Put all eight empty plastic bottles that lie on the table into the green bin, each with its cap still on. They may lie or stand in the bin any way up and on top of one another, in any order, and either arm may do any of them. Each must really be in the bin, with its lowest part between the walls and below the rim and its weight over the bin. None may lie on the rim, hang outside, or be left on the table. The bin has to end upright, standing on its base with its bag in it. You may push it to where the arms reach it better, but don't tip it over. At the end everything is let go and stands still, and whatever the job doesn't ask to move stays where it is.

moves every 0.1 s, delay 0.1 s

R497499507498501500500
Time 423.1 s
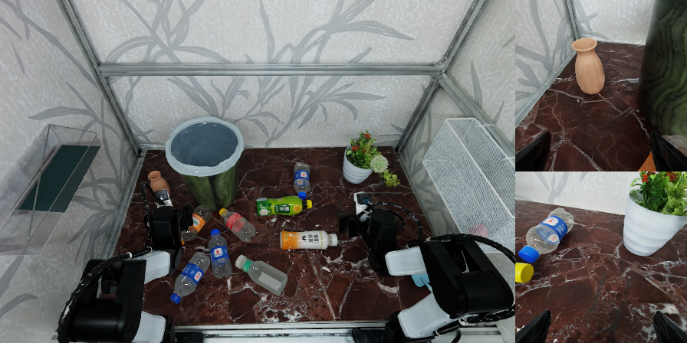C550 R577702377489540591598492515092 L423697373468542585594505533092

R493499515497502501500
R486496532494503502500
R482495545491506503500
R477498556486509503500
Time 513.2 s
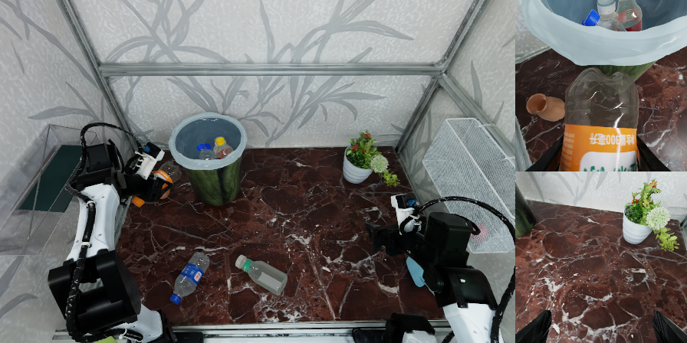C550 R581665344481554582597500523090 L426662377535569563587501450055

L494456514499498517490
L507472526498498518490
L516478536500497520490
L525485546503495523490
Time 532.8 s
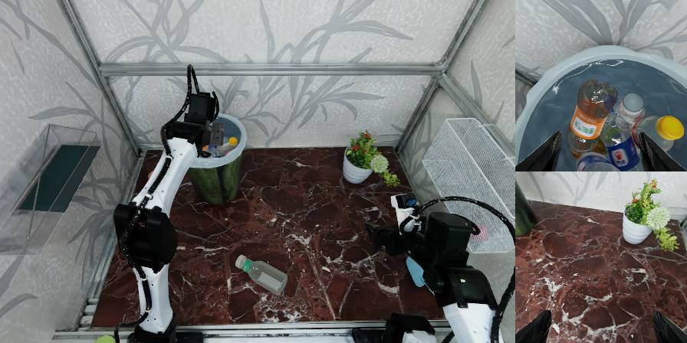C550 R581665344481554582597500523090 L455653416488565575599511506072

L510477415491479482500
L509487410489477482500
L509516414483475483500
L511539420478474484500
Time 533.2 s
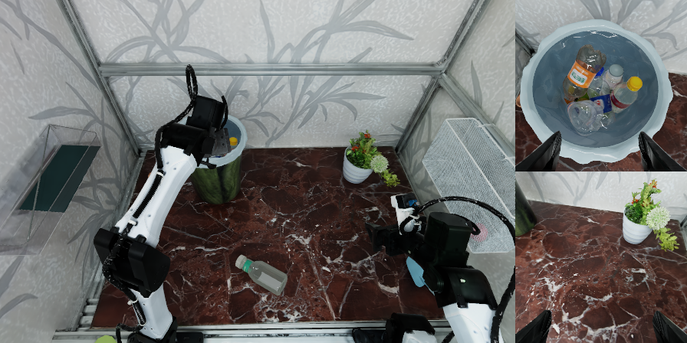C550 R581665344481554582597500523090 L461643395490570571598495519072

L513560427473473485500
L513568432472472486500
L513569436473472487500
L514568438474472487500
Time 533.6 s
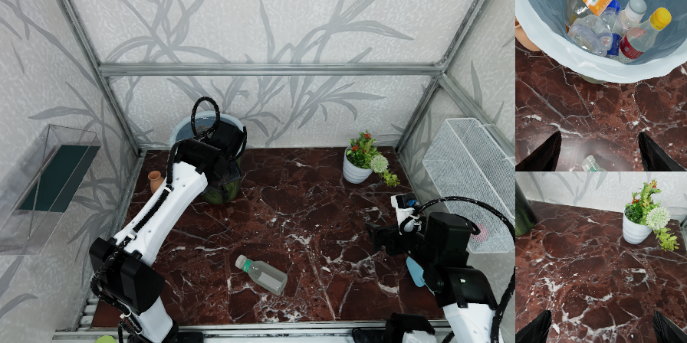C550 R581665344481554582597500523090 L469659372489586549589486544072

L516567440475472487500
L517566442476472487500
L518565445476473487500
L520562448478474487500
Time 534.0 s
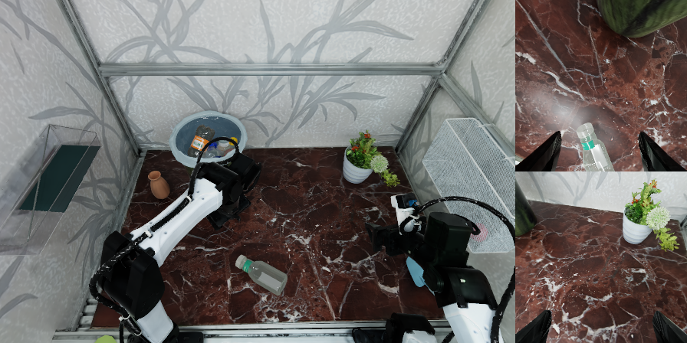C550 R581665344481554582597500523090 L475682355491596525574490566072

L518552455481476489500
L517545460483479490500
L512533470486484493500
L508526476488487495500
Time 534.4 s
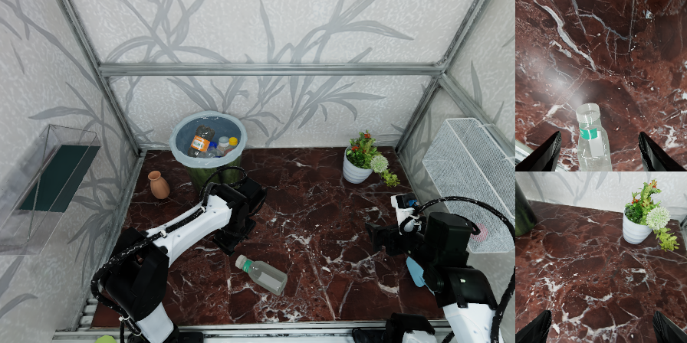C550 R581665344481554582597500523090 L481698343499600509559493581072

L504518481490491498500
L501515483490494500500
L497511484490496502500
L495510485491497503500
